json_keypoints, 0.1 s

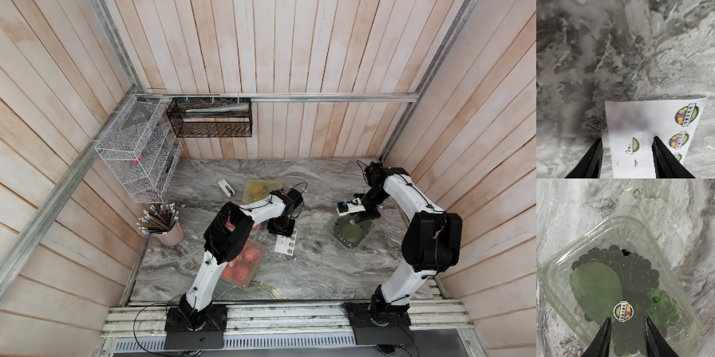R 313 -279 125, -4 24 -97, 99 15 0, 31. L 300 3 15, -3 -6 -100, -28 -96 7, 45. Camera -123 67 901, 64 -1 -77, -2 -100 0
{"right": {"points": [317.4, -307.9, 241.2, 287.5, -283.2, 124.8, 337.9, -275.4, 124.7]}, "left": {"points": [303.2, 10.5, 134.4, 290.6, -27.8, 16.8, 308.6, 34.5, 12.6]}}

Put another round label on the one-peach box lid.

{"right": {"points": [314.8, -289.0, 252.5, 282.0, -268.3, 136.0, 333.1, -257.6, 135.2]}, "left": {"points": [299.3, 10.2, 124.5, 291.4, -11.6, 5.7, 299.9, 18.8, 3.8]}}
